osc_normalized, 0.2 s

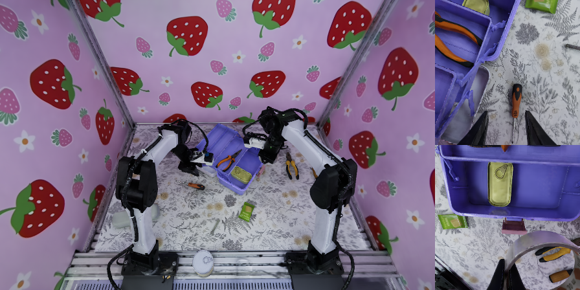R 355 -147 182, 3 10 -99, 85 -53 -3, 5. L 347 138 127, -11 -44 -89, -97 23 1, 43. Camera -124 53 877, 63 0 -78, -1 -100 0

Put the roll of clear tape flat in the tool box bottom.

[0.278, 0.067, -0.128, 0.021, -0.023, -0.056, 1.00, -0.049, 0.073, -0.204, -0.043, 0.037, -0.021, 0.04]
